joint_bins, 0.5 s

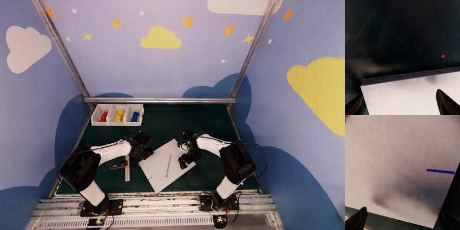R joints 27 94 54 -51 -12 -8, 212 -159 29, -13 17 -98, 55 -81 -21, 95. L joints -36 95 54 -35 4 -72, 251 109 27, 14 -18 -97, 56 -80 23, 95. Camera -156 -26 891, 67 -5 -74, -4 -100 3

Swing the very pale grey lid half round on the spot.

153 97 98 147 131 211 252 141 159 166 112 142 198 251
